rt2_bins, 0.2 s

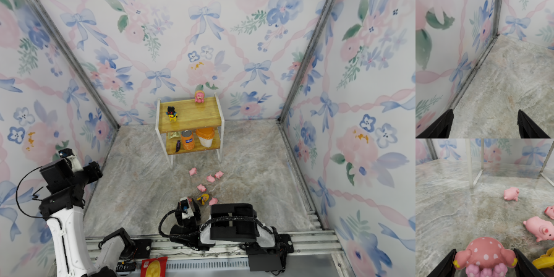R 181 57 38, 93 24 -27, 25 -97 0, 62. L 252 433 281, 75 34 -57, 42 -91 0, 77. Camera -100 -71 892, 62 1 -78, -3 -100 -3

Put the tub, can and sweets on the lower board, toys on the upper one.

0 128 128 128 128 128 128 96 128 128 128 128 128 128 42
